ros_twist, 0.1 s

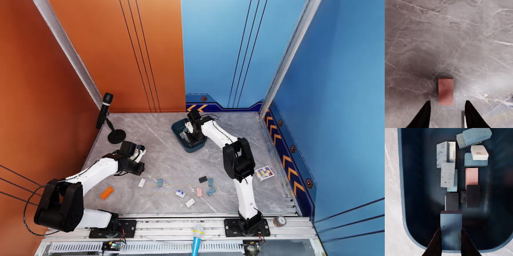R 438 -72 92, 29 18 -94, 52 -85 0, 23. L 282 234 47, 32 -11 -94, -34 -94 0, 44. Camera -126 -61 874, 64 0 -76, -1 -100 -1

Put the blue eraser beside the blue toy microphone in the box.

right_twist: {linear: {x: 0.023, y: 0.017, z: -0.131}, angular: {x: 0.00, y: 0.00, z: 0.00}}
right_gripper: {position: 0.011}
left_twist: {linear: {x: -0.001, y: -0.001, z: -0.049}, angular: {x: 0.01, y: 0.04, z: 0.00}}
left_gripper: {position: 0.043}
